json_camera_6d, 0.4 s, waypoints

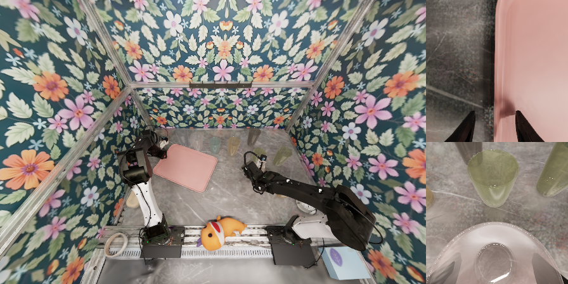R 261 171 775, 28 -9 96, 93 29 -24, 79. L -360 100 927, 9 44 89, 93 27 -23, 45. Camera 803, 0 -63 -78
{"right": {"position": [0.261, 0.171, 0.775], "rotation": [0.255, -0.952, -0.168, 0.925, 0.291, -0.243], "gripper": 0.079}, "left": {"position": [-0.360, 0.100, 0.927], "rotation": [0.346, -0.857, 0.382, 0.933, 0.274, -0.232], "gripper": 0.045}}

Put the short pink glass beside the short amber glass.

{"right": {"position": [0.304, 0.235, 0.756], "rotation": [0.395, -0.887, -0.238, 0.814, 0.458, -0.358], "gripper": 0.065}, "left": {"position": [-0.360, 0.100, 0.927], "rotation": [0.348, -0.856, 0.382, 0.933, 0.275, -0.233], "gripper": 0.045}}
